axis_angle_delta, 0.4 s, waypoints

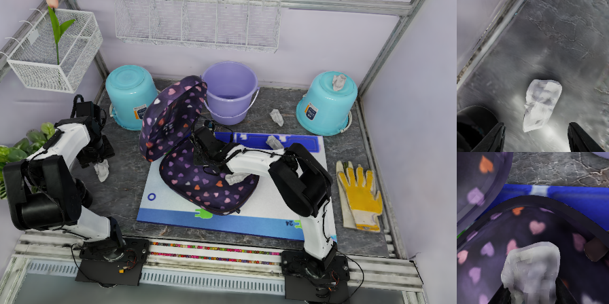R 342 74 56, 56 34 -76, 24 -94 -24, 38. L 267 427 86, 13 34 -93, 66 -73 -17, 58. Camera -154 -32 865, 53 2 -85, 7 -100 2

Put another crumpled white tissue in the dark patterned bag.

right position: 0.2 0.1 0.3; rotation: -0.05 -1.00 -0.02 0.6; gripper: 3.4
left position: -0.2 0.1 0.0; rotation: 0.33 0.82 0.46 0.6; gripper: 5.8
